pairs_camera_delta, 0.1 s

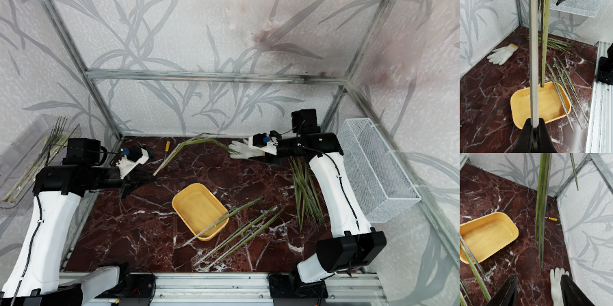R 75 -6 691, -83 8 56, 6 -97 23, 44. L -238 75 640, 77 6 64, 43 69 -58, 6. Camera 895, 3 -64 -77

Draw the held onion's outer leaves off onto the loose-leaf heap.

R: position x=+0 y=+0 z=+0 grip=+1 | L: position x=+1 y=-1 z=-3 rotation rx=+0.7 ry=+0.2 rz=+0.0 grip=-3
